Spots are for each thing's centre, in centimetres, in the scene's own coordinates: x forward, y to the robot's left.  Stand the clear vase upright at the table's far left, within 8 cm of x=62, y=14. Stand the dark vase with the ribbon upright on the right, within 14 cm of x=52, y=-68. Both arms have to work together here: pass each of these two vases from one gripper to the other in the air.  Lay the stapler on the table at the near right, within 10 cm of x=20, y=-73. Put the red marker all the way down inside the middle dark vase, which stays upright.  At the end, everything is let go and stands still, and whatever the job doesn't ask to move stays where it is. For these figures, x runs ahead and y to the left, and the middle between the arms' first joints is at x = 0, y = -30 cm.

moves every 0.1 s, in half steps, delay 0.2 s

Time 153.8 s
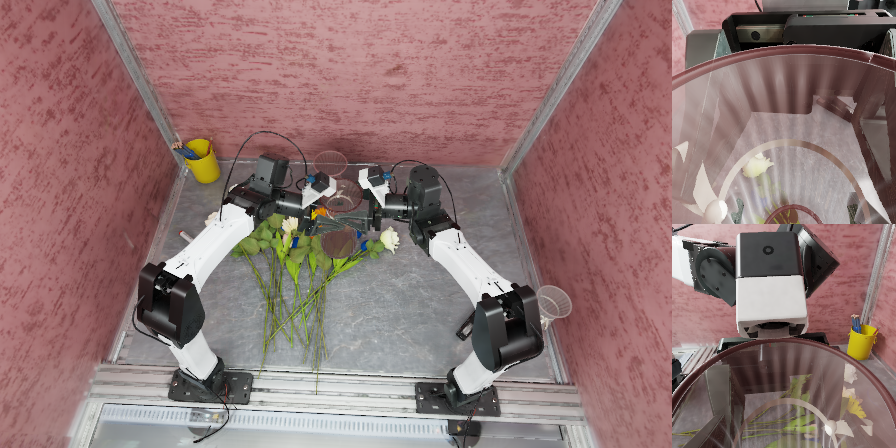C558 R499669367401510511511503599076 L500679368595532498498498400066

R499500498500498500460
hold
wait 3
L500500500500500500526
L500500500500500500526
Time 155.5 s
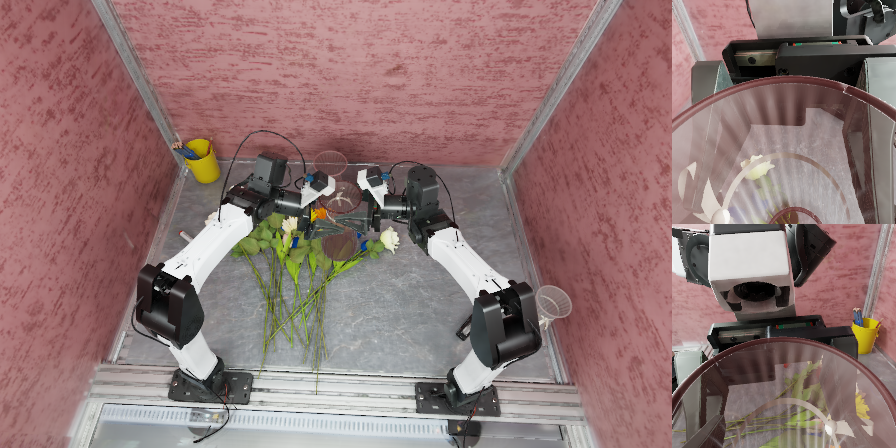C558 R499672368401512510511506599076 L499677367595531497497499400091

R531482514505512502490 L386506488488500503500
R567486534505528502490 L356502495481488507500
R603494559503542501490 L351504493476482509500
R634502578502556499490 L346516493463470515500
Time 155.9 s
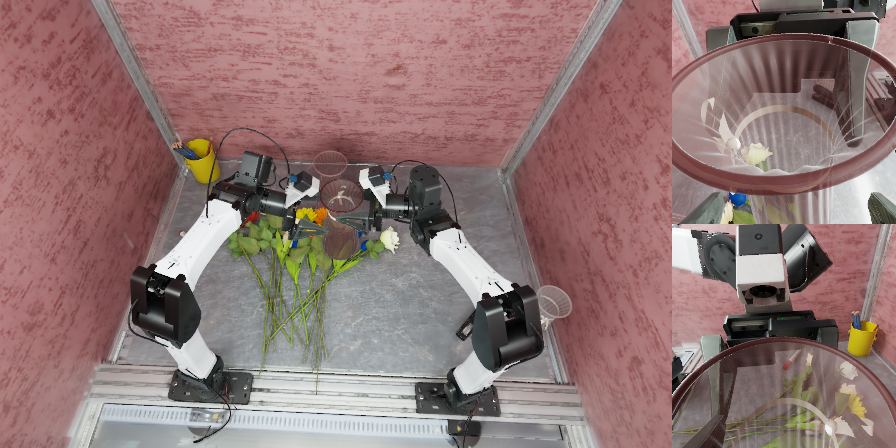C558 R502669368401511513514504599076 L484677368595532498499498400091

R648504587502562499490 L343530495453460518500
R651504585504564500490 L348544497443452525500
R650506582503564501490 L356554500437446530500
R651504579504564500490 L371562499435442535500
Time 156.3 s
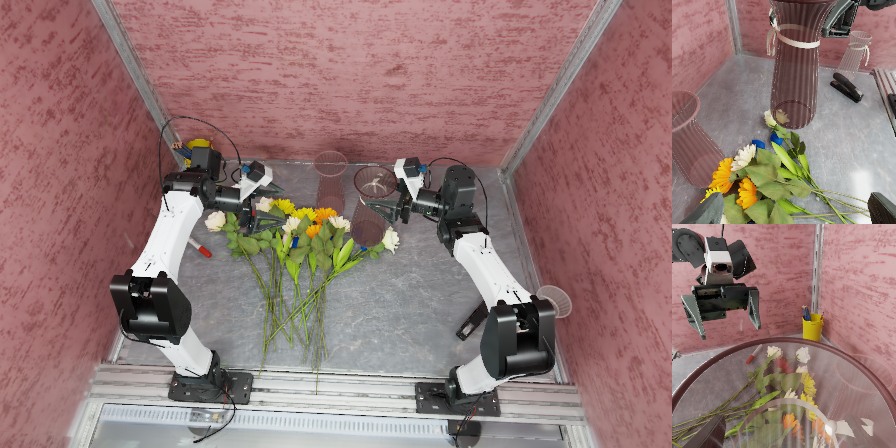C558 R524668380410512541542505591076 L459676372592538514521486403091

R655500579506566499490 L381572501429440538500
R659498577508566498490 L388578502428434539500
R662498576510568498490 L392578505429432538500
R663504573512566497490 L394584506429426536500
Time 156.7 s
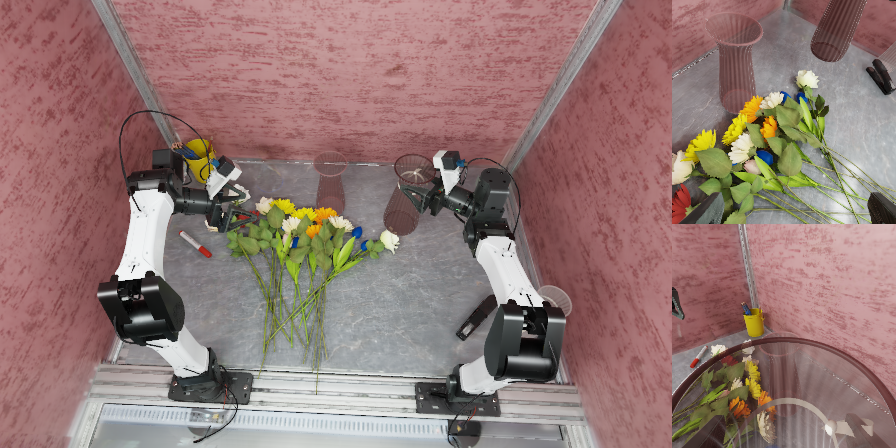C558 R551670391430513570572506570076 L438682375576558530554470421091

R664508575512566497490 L394584506430422535500
R665520577514564496490 L396586510434420534500
R666530578514562496490 L395586512438416532500
R647550572514554496490 L395588512442414532500
